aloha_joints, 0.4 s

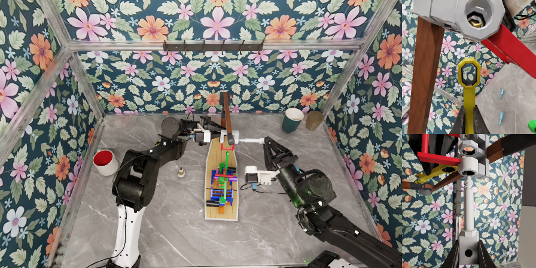R joints 33 56 29 41 7 -99, 311 -133 337, 88 41 22, -26 3 96, 21. L joints -20 126 87 79 80 14, 397 -20 286, -22 -97 9, -61 6 -79, 11. Camera -107 72 900, 63 -1 -78, -1 -100 0
[-0.342, 2.199, 1.516, 1.378, 1.396, 0.240, 0.11, 0.574, 0.973, 0.504, 0.711, 0.128, -1.736, 0.22]

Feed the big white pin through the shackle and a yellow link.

[-0.347, 2.195, 1.523, 1.404, 1.404, 0.252, 0.00, 0.572, 0.968, 0.504, 0.701, 0.127, -1.735, 0.11]
